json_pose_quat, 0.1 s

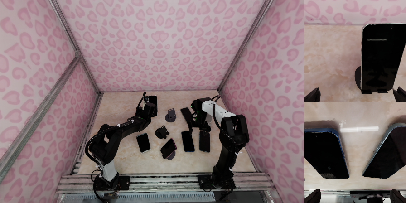R 269 -241 79, -36 2 -93, -5 -100 0, 90. L 450 101 139, 86 2 -50, 3 -100 1, 91. Camera -113 57 885, 64 1 -77, -1 -100 -2
{"right": {"position": [0.269, -0.241, 0.079], "rotation": [0.004, -0.983, 0.023, 0.183], "gripper": 0.090}, "left": {"position": [0.450, 0.101, 0.139], "rotation": [0.001, -0.867, -0.016, -0.499], "gripper": 0.091}}

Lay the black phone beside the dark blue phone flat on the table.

{"right": {"position": [0.272, -0.241, 0.090], "rotation": [-0.001, -0.986, 0.013, 0.166], "gripper": 0.091}, "left": {"position": [0.458, 0.067, 0.135], "rotation": [0.017, -0.868, -0.027, -0.496]}}
